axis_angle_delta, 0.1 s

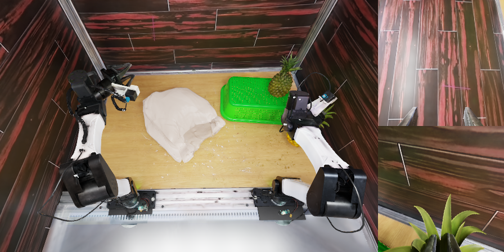R 273 -471 223, 33 -90 -28, -93 -36 3, 10. L 390 273 360, 75 -66 -2, -3 0 -100, 46. Camera -179 42 884, 52 2 -85, -1 -100 -3

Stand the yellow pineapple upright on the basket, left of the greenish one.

right position: -0.4 -0.1 4.3; rotation: -0.47 -0.43 -0.77 1.4; gripper: 0.0
left position: 0.0 0.0 0.0; rotation: -0.62 0.61 -0.50 0.1; gripper: 4.6
